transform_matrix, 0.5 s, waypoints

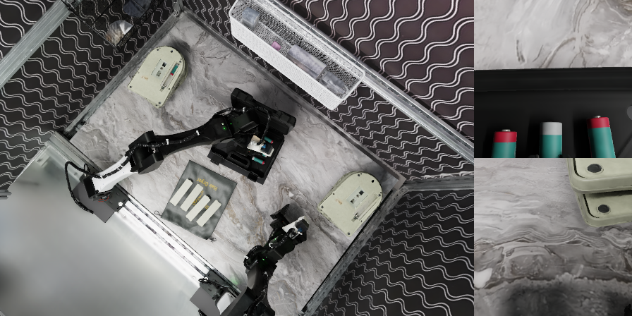R 384 -323 35, 87 -7 -50, -13 -99 -10, 93. L 493 -67 24, 13 -70 -70, -98 -18 -1, 13. Camera 309 -103 1096, 10 8 -99, 64 -77 0
right matrix: 0.481 -0.135 0.866 0.384 -0.156 -0.986 -0.067 -0.323 0.863 -0.103 -0.495 0.035; gripper: 0.093
left matrix: 0.118 -0.984 0.130 0.493 -0.691 -0.176 -0.701 -0.067 0.713 -0.007 -0.701 0.024; gripper: 0.013

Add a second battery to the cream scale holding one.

right matrix: 0.480 -0.135 0.867 0.384 -0.156 -0.986 -0.067 -0.323 0.863 -0.103 -0.494 0.035
left matrix: 0.164 -0.928 0.334 0.480 -0.630 -0.360 -0.688 -0.036 0.759 -0.098 -0.644 0.126; gripper: 0.006
